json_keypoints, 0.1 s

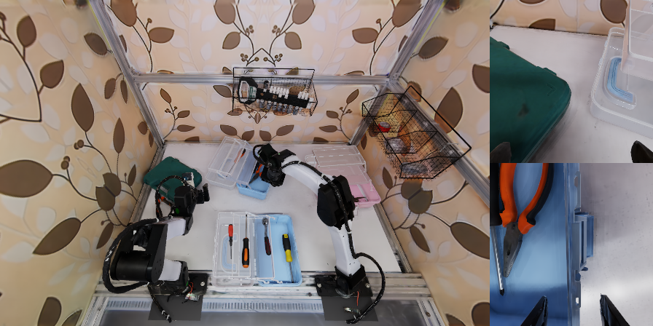R 423 -57 74, 28 2 -96, -33 -94 -11, 40. L 374 292 95, 91 -1 -41, 3 -100 9, 93. Camera -130 60 882, 64 1 -77, 1 -100 0
{"right": {"points": [389.9, -59.3, 188.9, 433.0, -29.0, 77.1, 413.5, -84.9, 70.3]}, "left": {"points": [264.2, 292.8, 144.1, 375.6, 235.6, 100.4, 371.8, 348.1, 89.9]}}

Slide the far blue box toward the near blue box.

{"right": {"points": [392.5, -59.8, 174.2, 434.3, -28.8, 62.1, 415.9, -85.0, 55.5]}, "left": {"points": [264.2, 292.8, 144.1, 375.7, 235.7, 100.5, 371.9, 348.1, 90.0]}}
